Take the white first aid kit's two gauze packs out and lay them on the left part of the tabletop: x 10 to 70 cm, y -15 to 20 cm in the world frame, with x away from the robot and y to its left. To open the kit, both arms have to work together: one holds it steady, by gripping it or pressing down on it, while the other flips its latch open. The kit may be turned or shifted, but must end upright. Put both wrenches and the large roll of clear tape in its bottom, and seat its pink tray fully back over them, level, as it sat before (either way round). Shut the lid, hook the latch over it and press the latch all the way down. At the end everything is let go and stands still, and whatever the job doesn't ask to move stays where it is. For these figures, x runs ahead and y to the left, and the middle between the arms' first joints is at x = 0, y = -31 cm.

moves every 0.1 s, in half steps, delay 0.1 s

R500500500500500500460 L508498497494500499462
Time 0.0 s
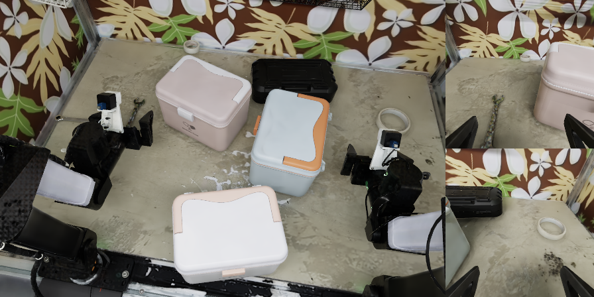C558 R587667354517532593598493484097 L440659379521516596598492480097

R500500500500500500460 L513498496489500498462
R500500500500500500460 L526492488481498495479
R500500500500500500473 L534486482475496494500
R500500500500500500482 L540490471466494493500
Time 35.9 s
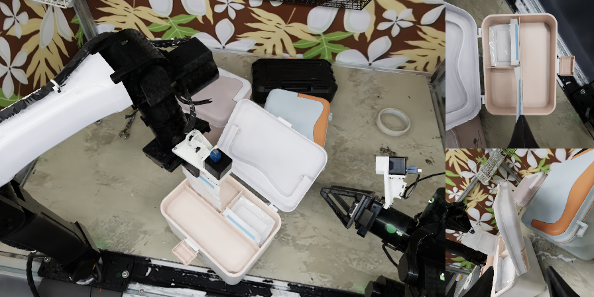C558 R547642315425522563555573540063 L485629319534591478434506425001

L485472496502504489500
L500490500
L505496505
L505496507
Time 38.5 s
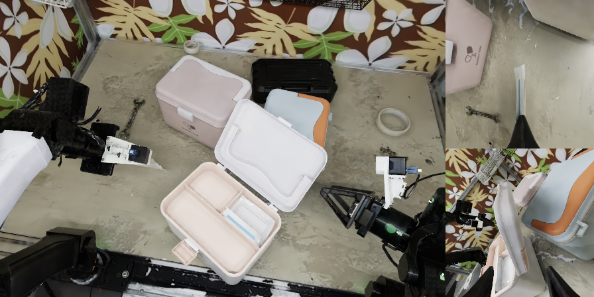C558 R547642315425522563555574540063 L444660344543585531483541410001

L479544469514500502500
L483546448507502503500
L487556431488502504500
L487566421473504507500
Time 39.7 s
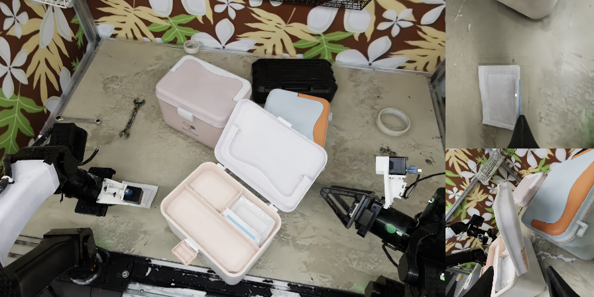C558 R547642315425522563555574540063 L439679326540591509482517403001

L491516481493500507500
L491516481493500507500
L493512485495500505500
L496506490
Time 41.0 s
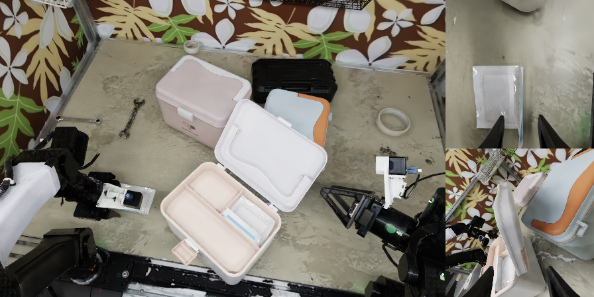C558 R547642315425522563555574540063 L438681323537593506481514403042

hold
hold
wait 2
L500480500
L500462500
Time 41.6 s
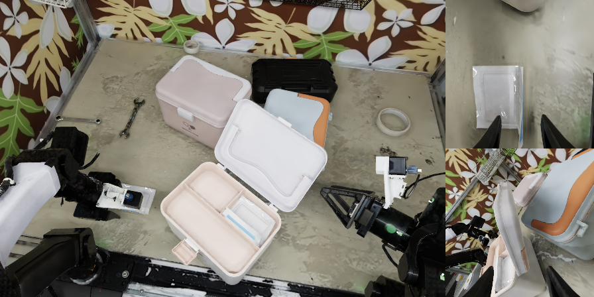C558 R547642315425522563555574540063 L438681323537593506481513403045

L511432502498504500500
L519412507498508500500
L551396500490522500500
L576392491480530499500
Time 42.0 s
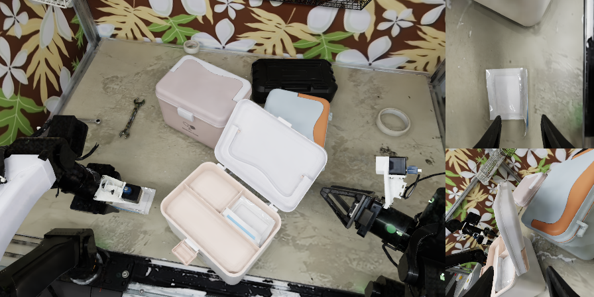C558 R547642315425522563555574540063 L442669325537593505474516405045

L602396481470536503500
L616406477466534506500
L619422470469528509500
L614434469473520511500
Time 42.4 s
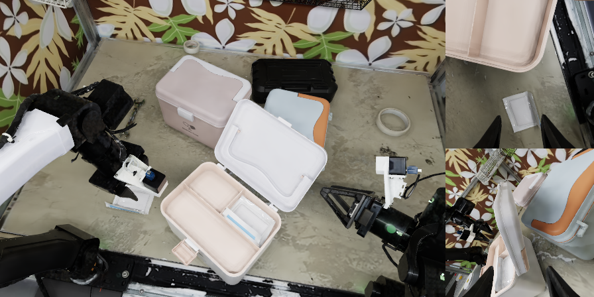C558 R547642315425522563555574540063 L461654323533593483448503415045

L618444464478516512500
L626452463480514513500
L638462455484510515500
L646470449486506514500
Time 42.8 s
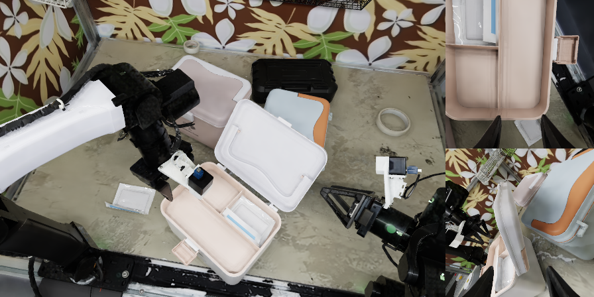C558 R547642315425522563555574540063 L483647317523593471435492425045

L632488450492502513500
L616502452494496513500
L585522460498492511500
L566534469499490506500
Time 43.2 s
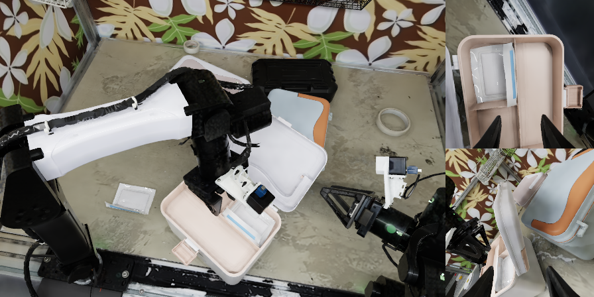C558 R547642315425522563555574540063 L502647307514593466431485429045

L543546479500490502500
L532556487502492500500
L523554492502494500500
L524544496504494497500
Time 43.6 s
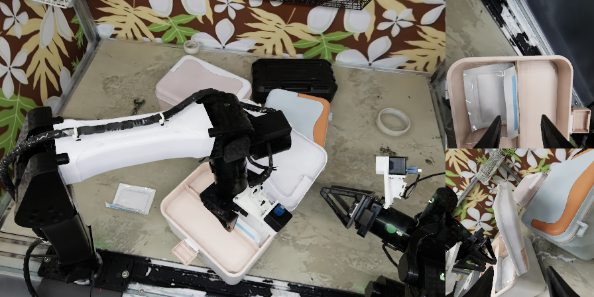C558 R547642315425522563555574540063 L505655303512593466433482428045

L525524502503496495500
L521514503503496495500
L519508503
L515508504
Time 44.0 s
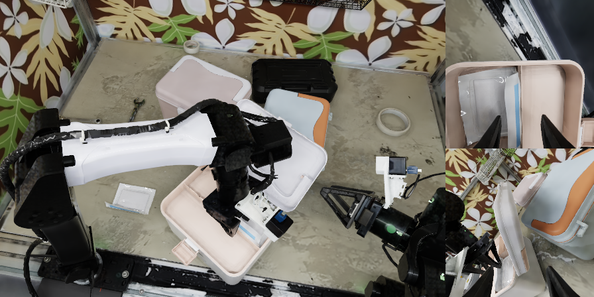C558 R547642315425522563555574540063 L507657303514593467434484427045

L512508502
L511508502
L508508501
L506506501
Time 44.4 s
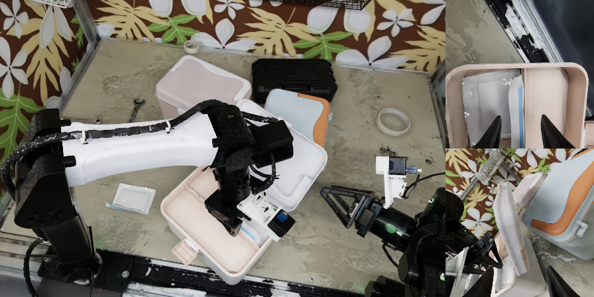C558 R547642315425522563555574540063 L508657303515593467434485426045

L502504502
hold
hold
hold
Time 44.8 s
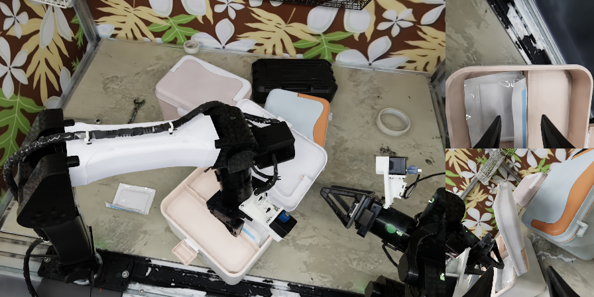C558 R547642315425522563555574540063 L508658303515593468434485426045

L498500500498500500460
L500500500500500500460
L500500500500500500476
hold
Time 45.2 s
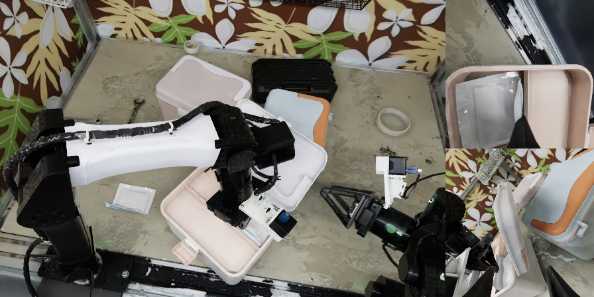C558 R547642315425522563555574540063 L508658303515593468434485426001

hold
hold
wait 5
L498486498
L497472496
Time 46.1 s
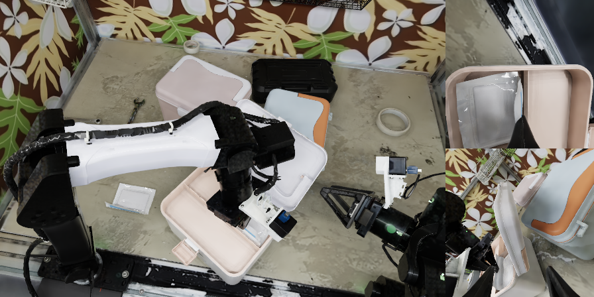C558 R547642315425522563555574540063 L508658303515593468434485426001

L493426493
L490382489
L481358485501500492500
L464360480498500490500
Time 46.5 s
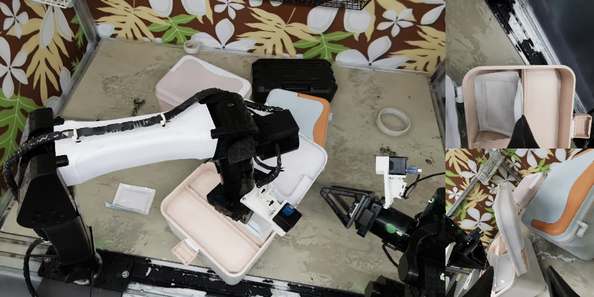C558 R547642315425522563555574540063 L510644303519593469434489426001

L445384477498500488500
L440390478499500480500
L454418479499500480500
L473444484497502484500
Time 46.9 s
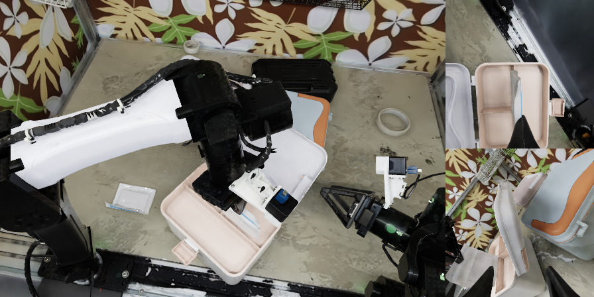C558 R547642315425522563555574540063 L503630301524593471433494426001

L490468489496502490500
L499480492497502492500
L499480494497502492500
L501480494497502492500
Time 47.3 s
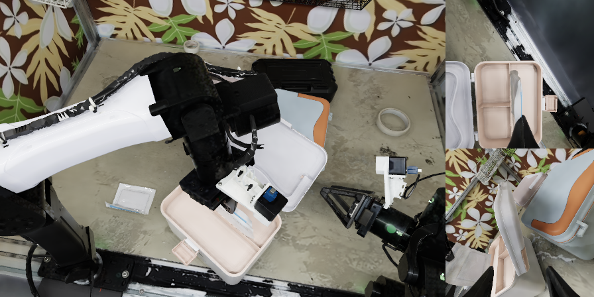C558 R547642315425522563555574540063 L502628300525592470433494426001

L499480494497502492500
L499484496499502494500
L498490498
L498492500
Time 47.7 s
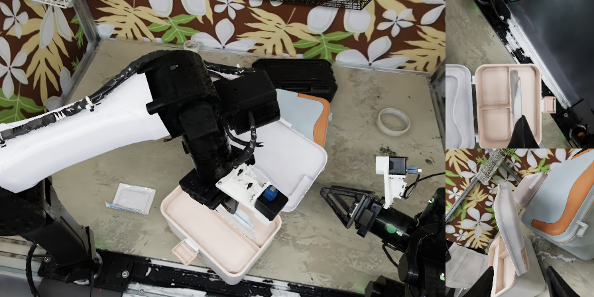C558 R547642315425522563555574540063 L502627300526591469433494426001

L498494500
L498496500
hold
hold
